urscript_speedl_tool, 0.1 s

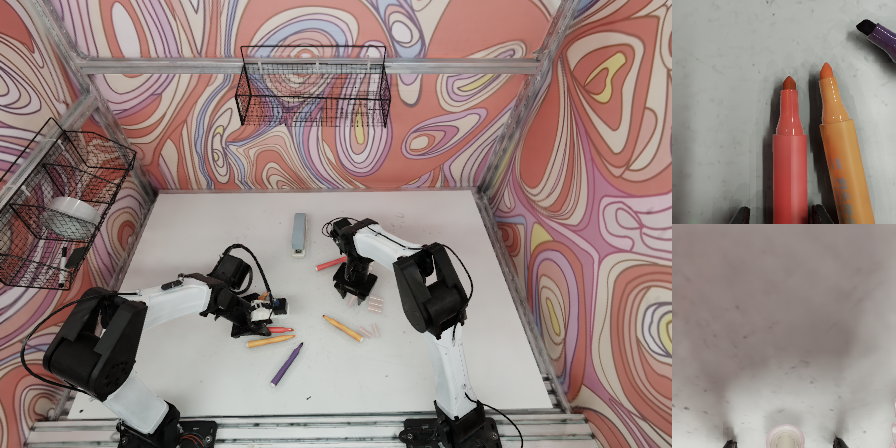R 43 863 448, -7 99 -16, 89 -1 -46, 44. L -178 863 366, 50 87 0, 2 -1 -100, 27. Camera 878, 0 77 63, 100 0 0

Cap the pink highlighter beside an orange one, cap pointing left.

speedl(in_tool([0.000, 0.000, 0.000, 0.00, 0.00, 0.00]), a=5) # right
rq_move(147) # right
speedl(in_tool([0.000, 0.000, 0.000, 0.00, 0.00, 0.00]), a=5) # left
rq_move(190) # left
